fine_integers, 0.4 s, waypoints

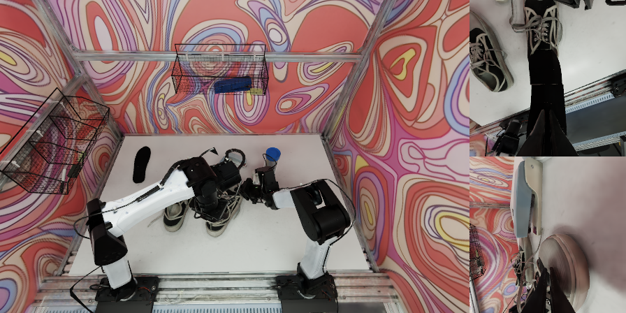R 364 -74 50, 41 72 -56, -20 -53 -83, 3. L 183 17 202, 4 -1 -100, -43 -90 -1, 6. Camera -118 -57 873, 63 -1 -78, -1 -100 0
36371,-7412,4973,-21360,4652,-3469,283,18341,1672,20163,30632,-6910,602,632

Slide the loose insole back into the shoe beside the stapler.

35001,-7923,2372,-22048,5148,-2792,288,20452,996,16868,30577,-6889,859,0
